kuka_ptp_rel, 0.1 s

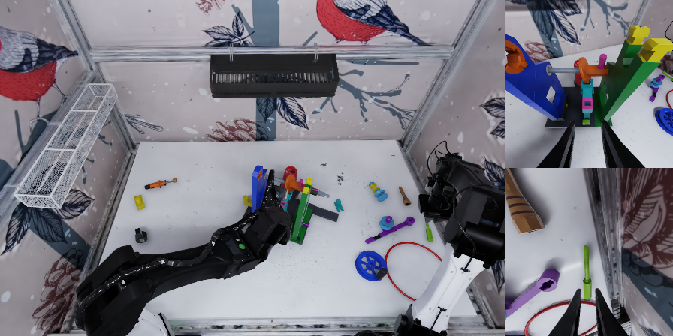R joints -26 120 92 -59 11 -12, 350 -510 51, -6 -19 -98, -25 -95 19, 20. L joints -55 86 51 2 -27 -18, 302 -4 179, 81 -35 -48, -40 -92 1, 35. Camera -126 71 876, 65 0 -76, -1 -100 0

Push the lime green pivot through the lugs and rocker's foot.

R: PTP_REL {A1 0.04, A2 0.15, A3 -0.23, A4 0.38, A5 0.00, A6 0.05}
R: GRIP(19.7)
L: GRIP(35.5)
